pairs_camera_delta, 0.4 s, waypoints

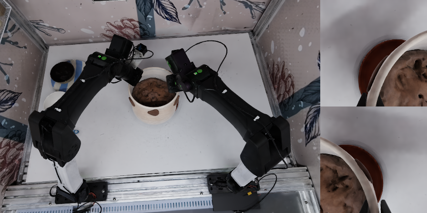R 65 -97 771, -14 -10 99, 97 -20 12, 12. L -91 -127 789, 35 1 94, 79 54 -30, 12. Camera 840, -1 -36 -93

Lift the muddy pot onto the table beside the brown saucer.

R: position x=-10 y=-42 z=+24 rotation rx=+5.2 ry=+0.5 rz=-4.5 grip=-12 | L: position x=-17 y=-34 z=+14 rotation rx=+6.8 ry=-2.0 rz=-6.1 grip=-12
